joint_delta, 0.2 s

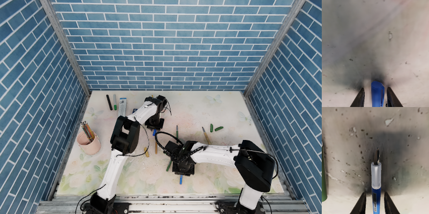R joints 57 103 62 -49 0 65, 169 -48 16, 0 1 -100, -15 -99 -1, 25. L joints -26 141 121 -70 0 -14, 425 91 13, -1 0 -100, -23 -97 1, 32. Camera -120 73 888, 64 -2 -77, -1 -100 1

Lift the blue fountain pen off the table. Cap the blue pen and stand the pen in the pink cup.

R500502498501501498499 L501501508498501499499
